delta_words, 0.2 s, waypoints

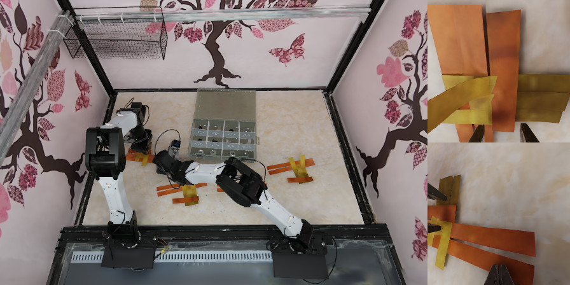R -234 980 505, -45 67 59, 85 53 5, 0. L -321 963 568, 0 100 -1, 12 0 99, 29. Camera 995, -2 85 53, 100 2 0

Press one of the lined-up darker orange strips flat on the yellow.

R right 7 down 11 near 3 tipnear 1 tipright 2 L left 9 up 20 away 2 tipaway 0 open 1
